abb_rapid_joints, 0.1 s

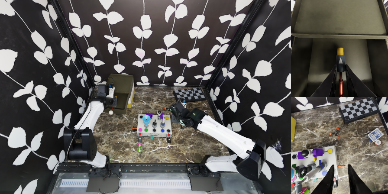R joints 44 76 68 -56 28 48, 276 -155 206, 59 -9 -81, -19 -98 -3, 32. L joints 0 88 71 -35 5 3, 410 291 186, 61 -10 -79, -10 -99 5, 21. Camera -118 68 886, 63 -1 -77, 0 -100 1
T_ROB_R: MoveAbsJ [44.4,76.4,67.7,-56.4,28.2,48.0], vmax, fine, tool0;
T_ROB_R: g_MoveTo 32.0;
T_ROB_L: MoveAbsJ [0.1,88.1,70.7,-35.2,5.3,3.3], vmax, fine, tool0;
T_ROB_L: g_MoveTo 21.5;

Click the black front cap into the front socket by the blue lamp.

T_ROB_R: MoveAbsJ [37.3,85.0,75.9,-54.3,25.0,43.3], vmax, fine, tool0;
T_ROB_R: g_MoveTo 31.8;
T_ROB_L: MoveAbsJ [0.1,88.0,70.3,-35.0,5.7,3.3], vmax, fine, tool0;
T_ROB_L: g_MoveTo 5.6;
